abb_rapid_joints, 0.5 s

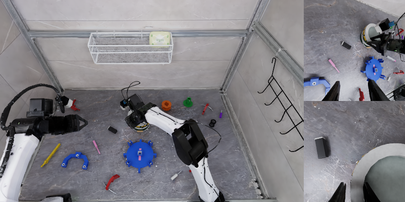R joints 40 126 102 -34 -3 -5, 421 49 86, 37 36 -85, 70 -71 0, 29. L joints 4 68 71 -58 27 -7, 298 251 249, 53 -42 -74, -9 -89 44, 44. Camera -120 -51 885, 65 -1 -76, -2 -100 0
T_ROB_R: MoveAbsJ [40.0,125.8,102.4,-34.4,-2.8,-4.6], vmax, fine, tool0;
T_ROB_R: g_MoveTo 29.5;
T_ROB_L: MoveAbsJ [3.7,68.4,71.1,-58.0,26.7,-6.9], vmax, fine, tool0;
T_ROB_L: g_MoveTo 43.7;

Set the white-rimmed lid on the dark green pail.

T_ROB_R: MoveAbsJ [39.7,118.3,100.8,-42.0,-2.1,-4.6], vmax, fine, tool0;
T_ROB_R: g_MoveTo 29.2;
T_ROB_L: g_MoveTo 43.0;
